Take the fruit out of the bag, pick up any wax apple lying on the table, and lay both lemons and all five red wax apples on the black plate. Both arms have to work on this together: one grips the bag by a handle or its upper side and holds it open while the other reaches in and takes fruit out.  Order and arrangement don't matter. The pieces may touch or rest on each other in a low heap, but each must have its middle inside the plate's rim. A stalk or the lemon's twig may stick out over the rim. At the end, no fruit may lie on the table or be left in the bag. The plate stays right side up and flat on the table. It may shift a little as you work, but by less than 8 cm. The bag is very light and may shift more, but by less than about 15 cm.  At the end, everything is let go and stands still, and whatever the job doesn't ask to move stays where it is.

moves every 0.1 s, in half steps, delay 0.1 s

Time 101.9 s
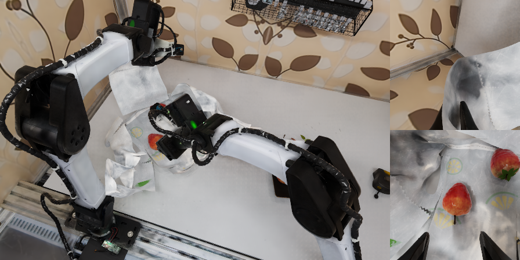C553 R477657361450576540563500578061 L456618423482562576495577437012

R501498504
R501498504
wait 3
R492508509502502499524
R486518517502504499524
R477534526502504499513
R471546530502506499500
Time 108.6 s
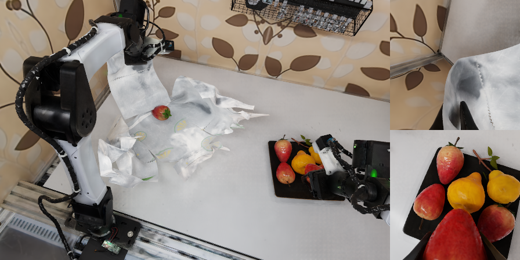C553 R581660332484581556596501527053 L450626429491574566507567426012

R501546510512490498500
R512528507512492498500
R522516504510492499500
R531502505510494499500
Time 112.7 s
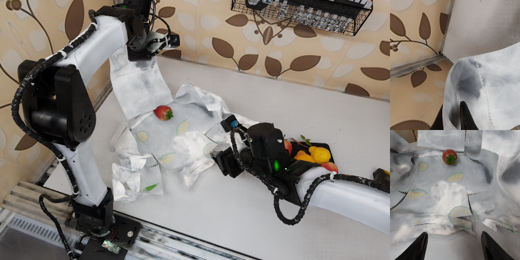C553 R516650352448555565578500563065 L455619424491575566507567426012

R427486556514496510500
R440486550511498509500
R455490539509500508500
R463494530506500506500
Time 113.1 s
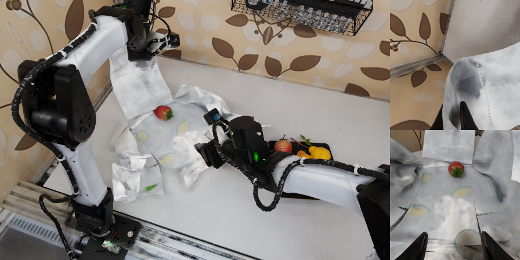C553 R506650359444551565575499566065 L455619424491575566507567426012

R475494520504502505500
R480492517
R484490515
R486490515
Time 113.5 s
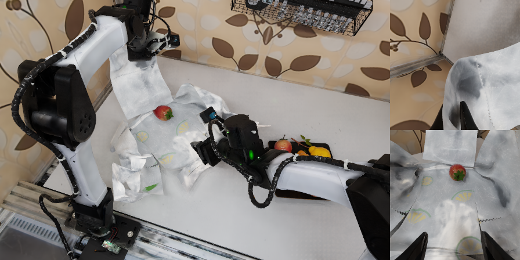C553 R503651360443550565575499566065 L455619424491575566507567426012

R487494512
R487496512
R491496511
R494494508
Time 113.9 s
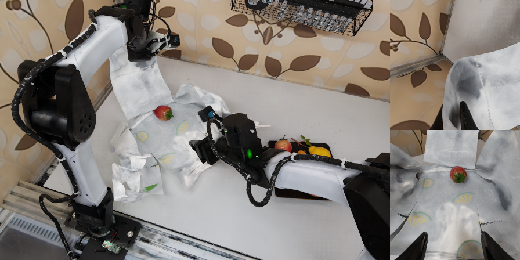C553 R502650361442549565575500566065 L455619424491575566507567426012

R499496504
R501496504
hold
hold
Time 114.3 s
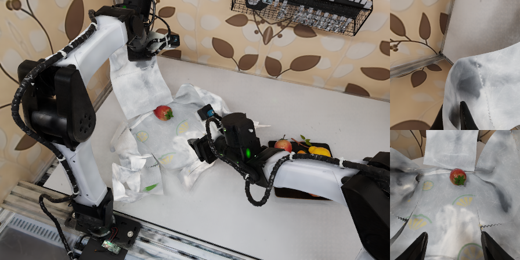C553 R501650362442548566575500566065 L455619424491575566507567426012

hold
hold
R488496516507500504511
R476490530513500509511
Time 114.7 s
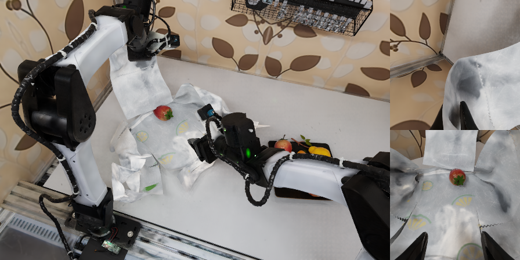C553 R501649362442548566576500566067 L455619424491575566507567426012

R455500560519500515506
R442512578522500518500
R434532587520500517500
R436544584517500516500
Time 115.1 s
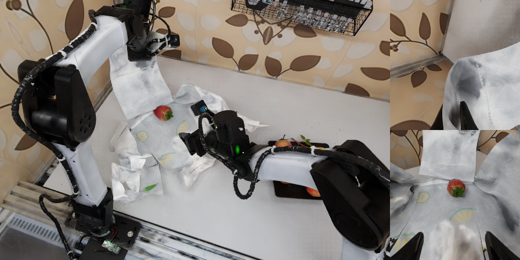C553 R494653372440540570576500565075 L455619424491575566507567426012

R441540574511500509500
R446536569506500506500
R452522556506498505500
R458518546506498505500
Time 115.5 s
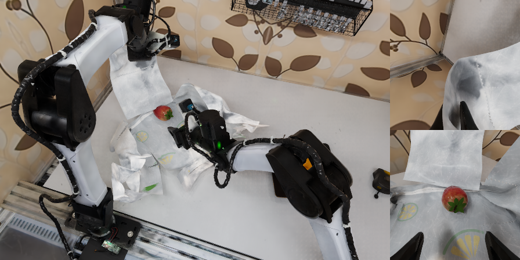C553 R484662385439533572576500565075 L455619424491575566507567426012

R469520530
R477522520
R488518508
R494516502
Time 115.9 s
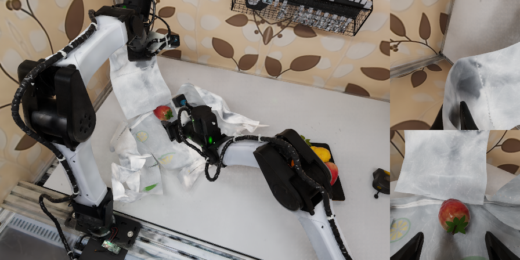C553 R479662391438529573576499565075 L455619424491575566507567426012

R499520496
R501522496495500497500
R501524496495500497500
R501524496494500495500
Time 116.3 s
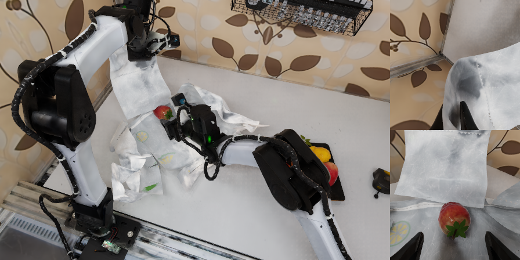C553 R479662392437528573576500565075 L455619424491575566507567426012

R501520496
R501512496
R501506498
hold
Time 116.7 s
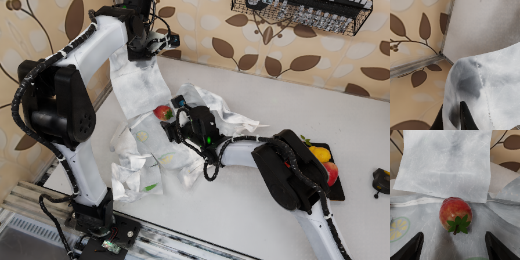C553 R478664391438531572576500565075 L455619424491575566507567426012

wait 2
R494510508
R488518516497500497500
R479524527
R474526531
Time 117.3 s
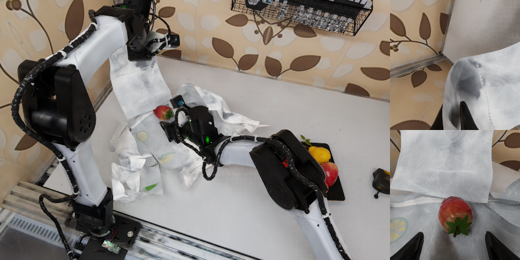C553 R477666393438532572576500565075 L455619424491574566507567426012

R471522534
R470520532
R473510529500498500500
R478504523502498501500
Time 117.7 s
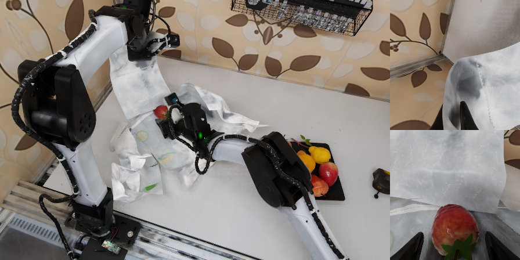C553 R473669398438532572576500565075 L455619424491574566507567426012

R488500514
R494500506
R496500501
R496498501
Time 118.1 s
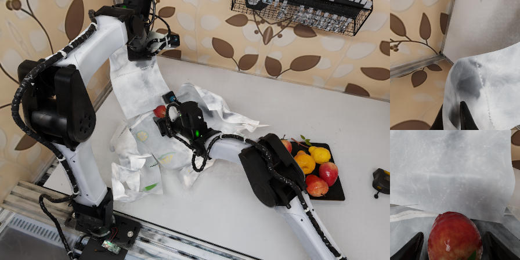C553 R471670401438531572576500565075 L455619424491574566507567426012

hold
hold
hold
R498498501500500500494
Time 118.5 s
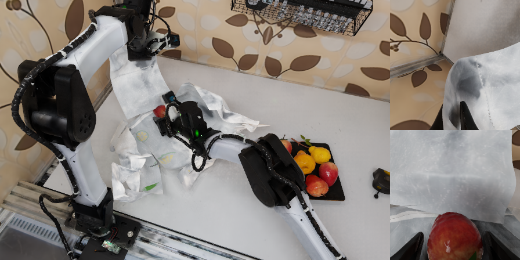C553 R471670401438531572576500565075 L455619424491574566507567426012

R500498500500500500494
R500498500500500500488
R500498500500500500488
R500498500500500500488
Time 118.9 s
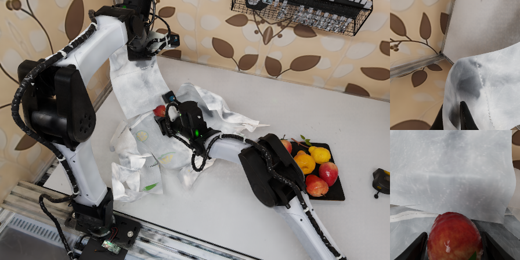C553 R471670401438531572576500565063 L455619424491574566507567426012

R500498500500500500488
R500498500500500500488
R500498500500500500488
R500498500500500500488
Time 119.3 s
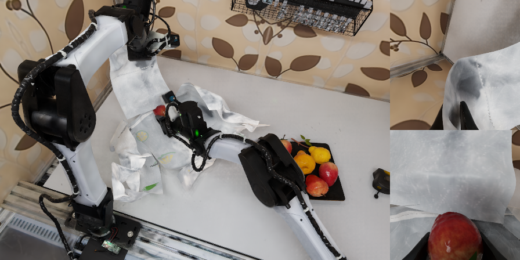C553 R471670401438531572576500565054 L455619424491574566507567426012

R500498500500500500494
R500498500500500500494
R507490489503500503494
R515480481506500506504
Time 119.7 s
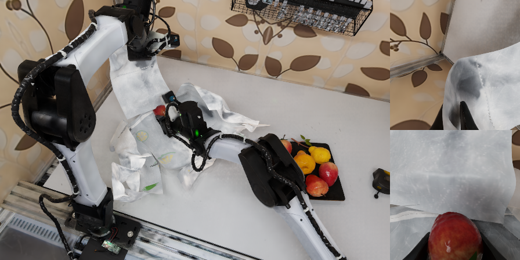C553 R471670401438531572576500565054 L455619424491574566507567426012

R526480469506500505500
R534478460
R537480455
R539482455
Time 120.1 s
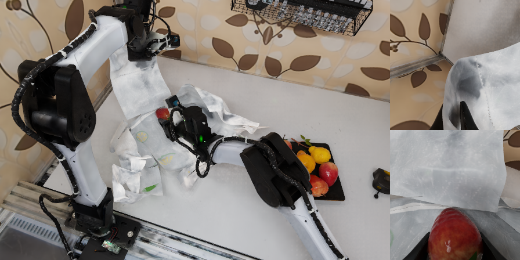C553 R474670396438529573576499565054 L455619424492575566507566426012

R542484454498500499500
R544486451494502495500
R555470439489502491500
R563456431484502488500
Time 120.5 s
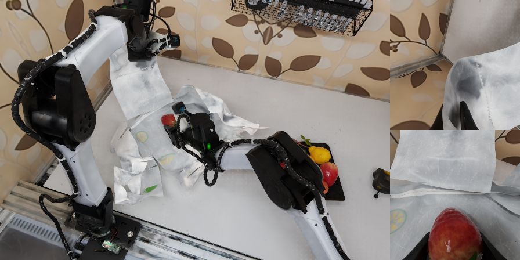C553 R480670389438531572576500565054 L455619424492575566507566425012

R566440428484502488500
R563426431486504490500
R554420444494504494500
R548426452497504497500
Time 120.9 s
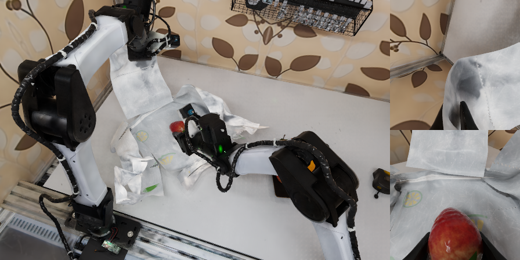C553 R488663377440542569576500565054 L455619424492574566507567426012

R536442466
R530456474
R523470485
R519478488
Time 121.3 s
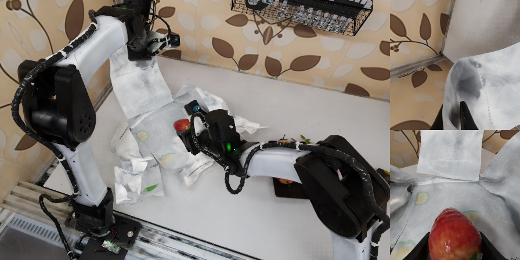C553 R492655373441543568576500565054 L455619424492574566507567426012

R517480493
R515478493
R513476496505504503500
R513474496505504503500
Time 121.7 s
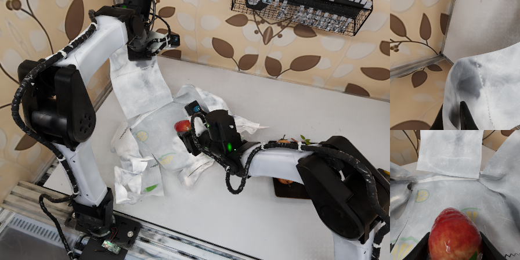C553 R492656372441545568576500565054 L455619424492574566507567426012

R510474499505502503500
R505476503506502505500
R502486501
hold
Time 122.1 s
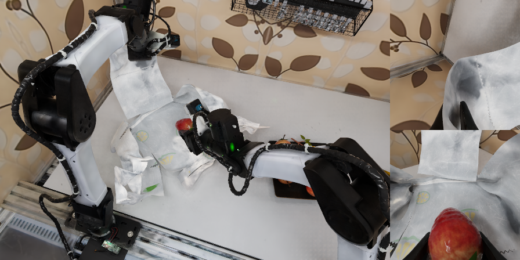C553 R493653371442543569576500565054 L455619424492574566507567426012

hold
hold
hold
hold
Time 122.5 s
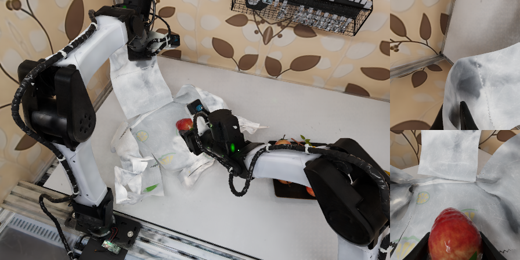C553 R494653371442542569576500565054 L455619424492574566507567426012

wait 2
R500504500
R500504500
R500504500
R516508491494506495500
R530512481492510494500
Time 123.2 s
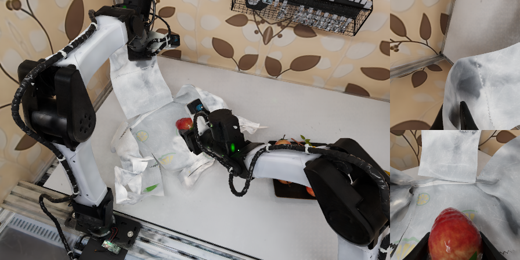C553 R494652371442542570577500564054 L455619424492574566507567426012

R563510452484520488500
R589502429481526485500
R611492405478532484500
R619490395476532482500
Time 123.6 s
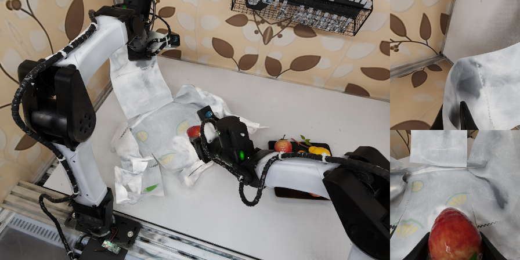C553 R504653363450549572582500557054 L455619424492574566507567426012

R629498394476538482500
R637508402473542481500
R637516414479556486500
R634522426484568490500
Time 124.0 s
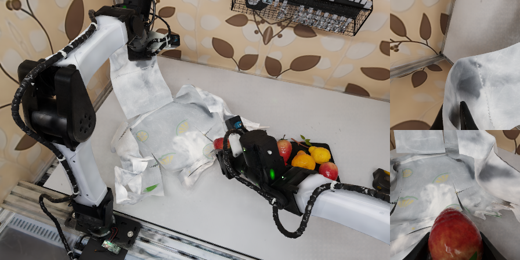C553 R523647348466556576591500541054 L455619424492574566507567426012

R632530431487574491500
R632534433486576490500
R635534434489576491500
R635532434489576491500
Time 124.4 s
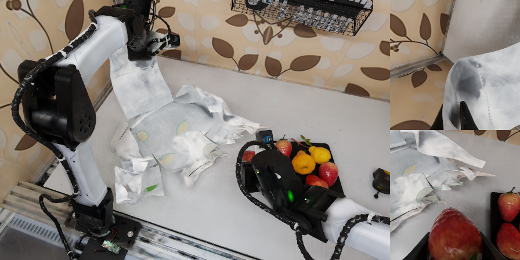C553 R540648337492559580600501509054 L455619424492574566507567426012

R633532435489572491500
R626528439488568489500
R612526443491560490500
R601522448491552490500
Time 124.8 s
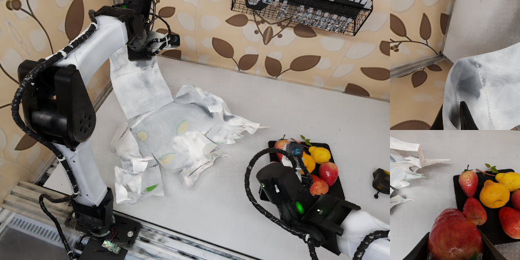C553 R555651329517562577597503477054 L455619424492574566507567426012

R587520457493544490500
R575514465493536490500
R558512472492526488500
R546508478492518488500
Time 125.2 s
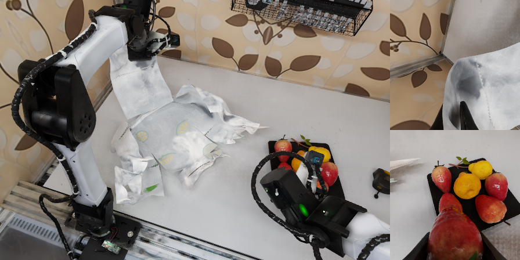C553 R564652325530563571591504458054 L455619424491574566507567426012

R535506483494512487500
R527504486494508487500
R524504489494506487500
R524504489494506487500
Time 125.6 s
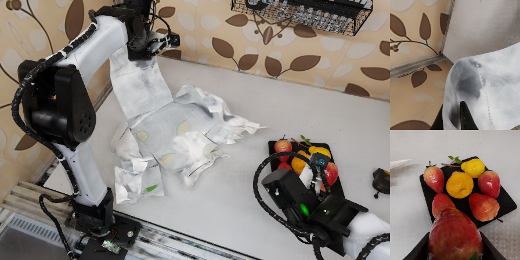C553 R566653324533564569589504454054 L455619424491574566507567426012

R522504489494504487500
R520504490495504489500
R512502492495502491500
R507502496496502495500
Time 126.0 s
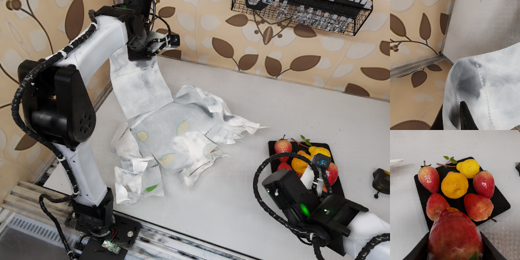C553 R568653323537564568588500452054 L455619424491574566507567426012

hold
hold
hold
R497498503
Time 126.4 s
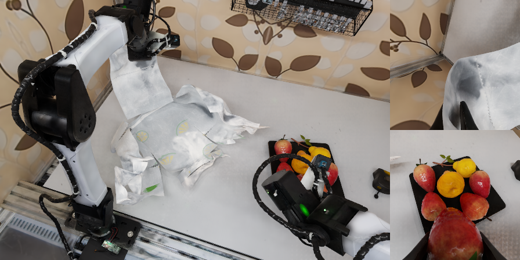C553 R569653322539564567588497452054 L455619424491574566507567426012

R497498503
R497496503
R497496503
R497496503
R497496503
R499498502
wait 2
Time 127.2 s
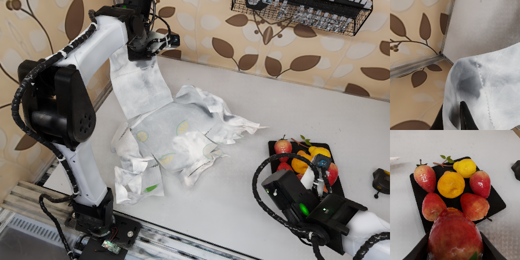C553 R569653322539564567587497452054 L455619424491574566507567426012

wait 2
R491508513506496505500
R485518527511496509500
R490542528511496507500
R499566523505494503500
R505566515498492501500
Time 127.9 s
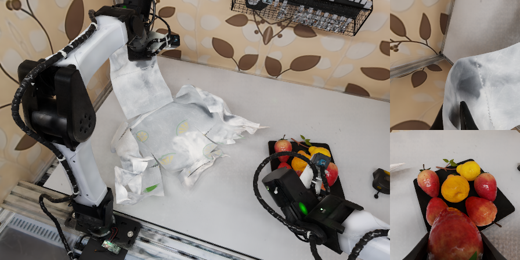C553 R569656325538561569587502451054 L455619424491574566507567426012

R505554515498492499500
R501536518498492501500
R501534516498492501500
R503530518496492501500
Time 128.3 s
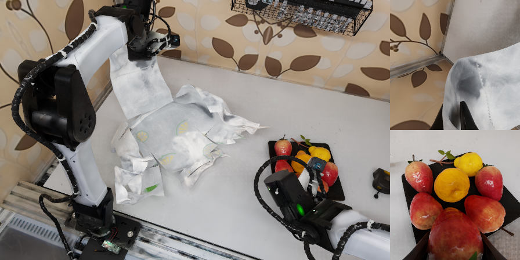C553 R572663328539561569587501450054 L455619424491574566507567426012

R503528518496492501500
R508528512494492500500
R510530505493494498500
R506528498493494498500
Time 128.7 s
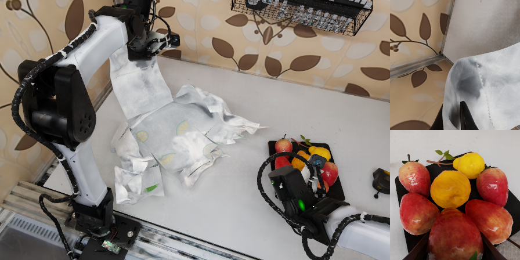C553 R574666331539562568586500450054 L455619424491574566507567426012

R501522496493494498500
R498518494494494500500
R498516492496494499500
R498516492496494499500
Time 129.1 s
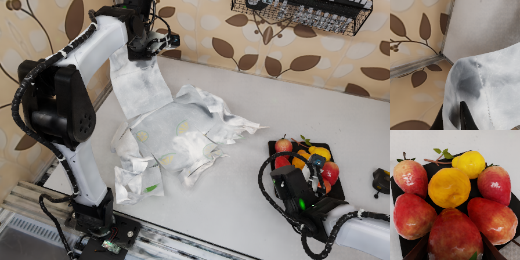C553 R575667332540562568587499450054 L455619424491574566507567426012

R498516492496494499500
R498514492494496500500
R498508494
R499504496
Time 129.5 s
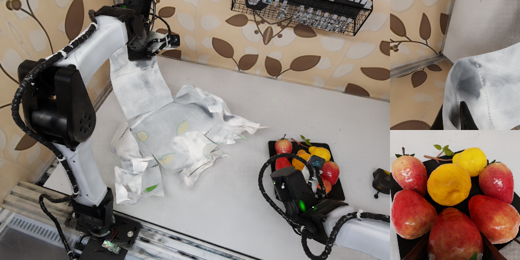C553 R574668331539563568587499451054 L455619424491574566507567426012

R499504496
R499504496
R499504496
R499504498
R499504498
R499504498
R501504498
R499502498
R499502498
hold
R503504489495500497514 L501504496500500500540
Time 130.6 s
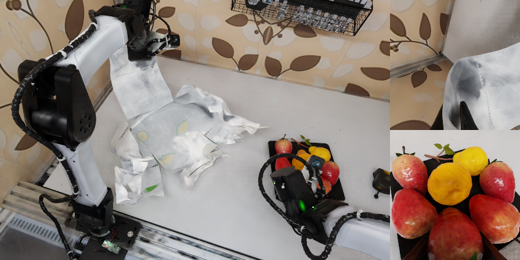C553 R574669331538563567587499452054 L455619424491574566507567426012

R506506479493502496511 L499508490498500501540
R509494468490504495506 L497500476494500502531
R508476466494506494500 L497484463492498502509
R502446464498506494500 L498454446494498502505
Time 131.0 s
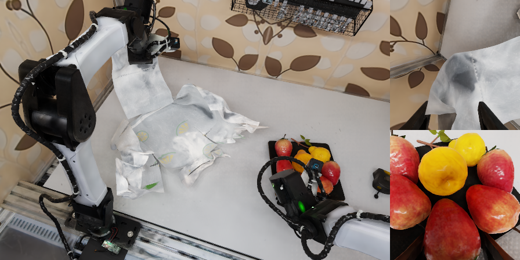C553 R575671327540568562588492453064 L454621423491576564506565424057

R496422466503506495500 L501426435496498501500
R491404471501502498500 L502392432
R494400473498500499500 L502376432508498498500
R498398480495498504500 L500382437508498498500
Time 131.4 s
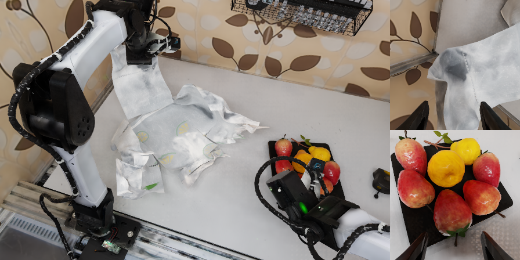C553 R572661322538570560589490456064 L455615416490579561505561421059

R495400485492496509500 L501400441
R494408494495496510500 L500418452504498499500
R494416500497496509500 L500428458
R497432505502498508500 L501444470506498498500
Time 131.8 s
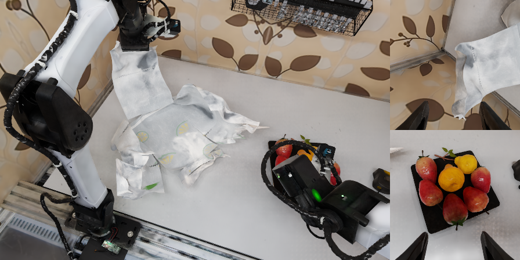C553 R570647321532574558591493458064 L456599410491576564506564424059

R500438513509500508500 L502450480508500498500
R501456510512500505500 L503472489
R502464512512502505500 L501480491
R501472510511502503500 L502484493
